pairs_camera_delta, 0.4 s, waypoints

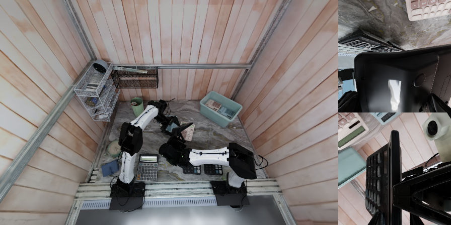R 54 133 789, 14 -65 74, -82 -50 -28, 32. L 44 120 828, 72 64 26, 53 -75 39, 80. Camera 893, 0 -63 -78

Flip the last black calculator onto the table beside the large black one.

R: position x=+0 y=+0 z=+0 rotation rx=-0.1 ry=+0.5 rz=+0.4 grip=-32 | L: rotation rx=+0.1 ry=+0.1 rz=+0.1 grip=-25
